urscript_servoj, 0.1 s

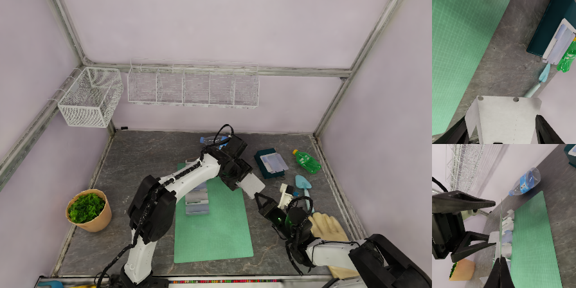R joints 34 86 17 60 -3 58, 313 -85 146, 79 59 -15, 22 -50 -84, 1. L joints -37 113 97 -43 14 -83, 376 -26 157, 24 -50 -83, 60 -60 54, 68. Camera -95 85 881, 66 1 -75, 7 -100 6
servoj([0.5861, 1.4936, 0.2885, 1.0519, -0.0534, 1.0070]) # right
rq_move(253) # right
servoj([-0.6443, 1.9737, 1.6995, -0.7444, 0.2438, -1.4449]) # left
rq_move(68) # left

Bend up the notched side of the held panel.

servoj([0.5827, 1.4896, 0.2913, 1.0347, -0.0678, 0.9667]) # right
rq_move(255) # right
rq_move(71) # left
